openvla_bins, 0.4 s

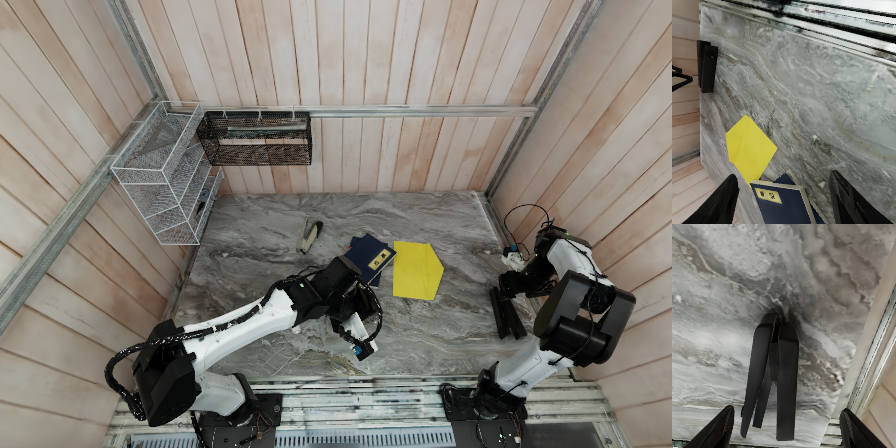R 518 206 862, 1 65 76, 100 -7 4, 76. L 81 234 739, 66 44 61, -71 64 30, 66. Camera 876, -1 -64 -77

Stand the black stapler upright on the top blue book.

123 139 146 128 128 128 207 128 128 128 128 128 128 180
